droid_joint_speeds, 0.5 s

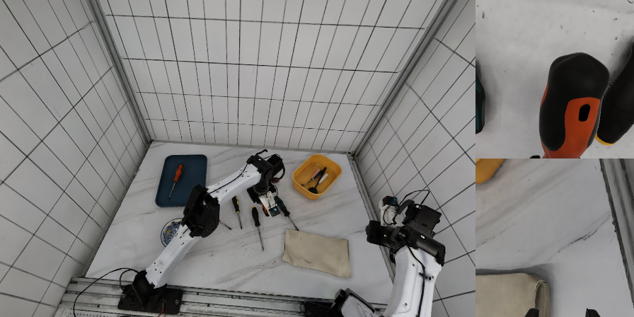R joints -36 56 51 -53 -14 -21, 226 -416 175, 55 -10 -83, -18 -98 -1, 30. L joints -43 146 139 -76 3 107, 376 -58 62, 5 -14 -99, -49 86 -14, 18. Camera -107 21 857, 67 4 -74, 8 -100 2

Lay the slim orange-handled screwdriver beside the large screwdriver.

[0.00, 0.00, 0.00, 0.00, 0.00, 0.00, 0.67, 0.16, -0.17, -0.19, -0.02, -0.03, -0.57, 1.00]
